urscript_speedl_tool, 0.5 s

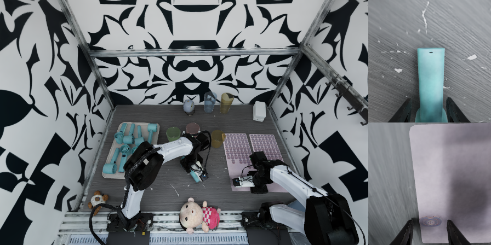R 349 868 270, 0 100 0, -2 0 100, 41. L 44 849 360, 7 99 -7, -82 2 -57, 44. Camera 887, 0 78 62, 100 0 0

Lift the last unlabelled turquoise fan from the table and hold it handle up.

speedl(in_tool([0.000, 0.000, 0.000, 0.00, 0.00, 0.00]), a=5) # right
rq_move(137) # right
speedl(in_tool([0.000, 0.005, 0.016, -0.02, 0.00, -0.01]), a=5) # left
rq_move(130) # left
